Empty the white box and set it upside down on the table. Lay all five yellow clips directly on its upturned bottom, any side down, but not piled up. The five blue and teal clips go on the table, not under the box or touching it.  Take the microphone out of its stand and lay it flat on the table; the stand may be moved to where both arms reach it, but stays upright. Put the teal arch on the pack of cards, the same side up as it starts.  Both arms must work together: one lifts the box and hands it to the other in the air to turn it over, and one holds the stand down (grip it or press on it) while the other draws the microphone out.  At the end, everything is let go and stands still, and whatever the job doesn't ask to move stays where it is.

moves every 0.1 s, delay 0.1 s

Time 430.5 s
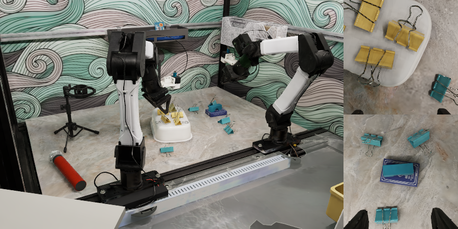C523 R564604589466573560586499550053 L491614528528591530561507421070

L497445476545453463500
L496445484540458466500
L494447489536462469500
L493457501525472478500
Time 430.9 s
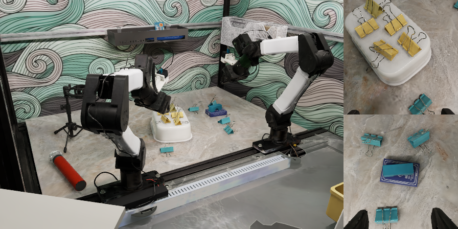C523 R564604589466573560586499550053 L491605514530562572589509456073

L491470507515480485500
L490477511509487491500
L492480509508491494500
L494482507507494496500
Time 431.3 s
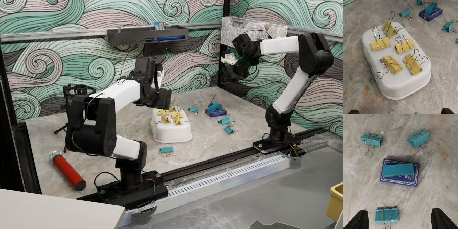C523 R564604589466573560586499550053 L491600513526550583595501470073

L495483506507495497500
L496485504506496498500
L497488503505497499500
L499492501503499500500
